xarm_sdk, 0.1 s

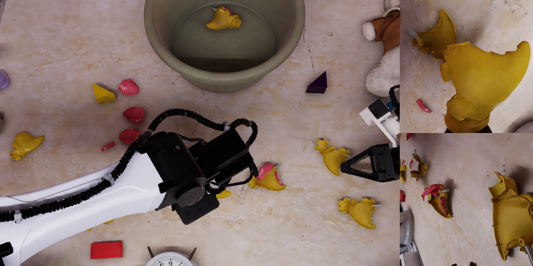R 255 -250 59, 4 83 -55, 29 -54 -79, 11. L 194 51 106, 20 2 -98, -84 -50 -18, 21. Camera -7 -1 850, 39 4 -92, 2 -100 -4
right.set_servo_cartesian([255.4, -250.2, 59.0, -124.9, -15.2, 7.5])
right.set_gripper_position(97)
left.set_servo_cartesian([194.1, 50.9, 106.2, -169.5, -4.7, -60.0])
left.set_gripper_position(190)

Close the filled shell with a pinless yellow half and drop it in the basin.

right.set_servo_cartesian([255.4, -250.2, 59.0, -124.8, -15.2, 7.4])
right.set_gripper_position(93)
left.set_servo_cartesian([193.2, -16.1, 107.6, -163.8, -7.7, -61.3])
left.set_gripper_position(137)
